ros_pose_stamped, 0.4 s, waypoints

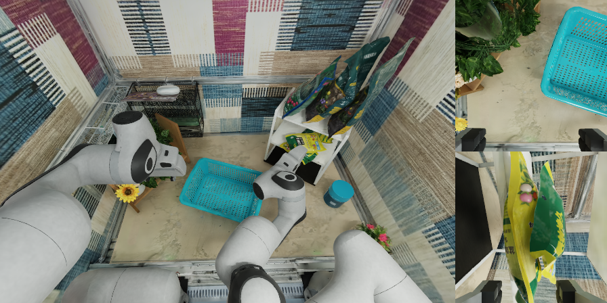R 470 -273 203, 61 -77 -17, 10 -14 98, 45. L 334 293 306, 0 1 -100, -2 -100 -1, 78. Camera -32 55 889, 63 -1 -77, -3 -100 -2
right_pose: {position: {x: 0.4698, y: -0.2733, z: 0.2026}, orientation: {x: 0.724, y: 0.250, z: 0.212, w: 0.607}}
right_gripper: {position: 0.0449}
left_pose: {position: {x: 0.3338, y: 0.2933, z: 0.3062}, orientation: {x: -1.000, y: 0.010, z: 0.000, w: 0.006}}
left_gripper: {position: 0.0780}

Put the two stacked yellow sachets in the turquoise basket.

right_pose: {position: {x: 0.4875, y: -0.2654, z: 0.2054}, orientation: {x: 0.715, y: 0.247, z: 0.214, w: 0.618}}
right_gripper: {position: 0.0780}
